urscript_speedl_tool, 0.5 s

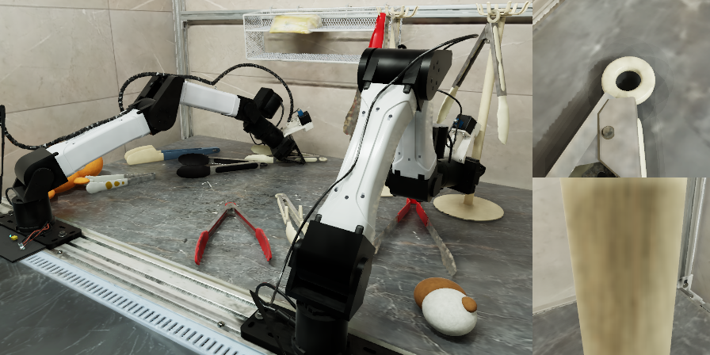R 448 282 824, 86 9 51, 51 -1 -86, 17. L 98 357 1139, 75 65 16, 12 11 -99, 34. Camera 372, 0 34 94, 100 0 0

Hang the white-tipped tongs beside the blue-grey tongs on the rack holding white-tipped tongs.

speedl(in_tool([0.000, 0.000, 0.000, 0.00, 0.00, 0.00]), a=5) # right
rq_move(255) # right
speedl(in_tool([0.003, -0.001, -0.002, 0.02, 0.01, 0.00]), a=5) # left
rq_move(208) # left
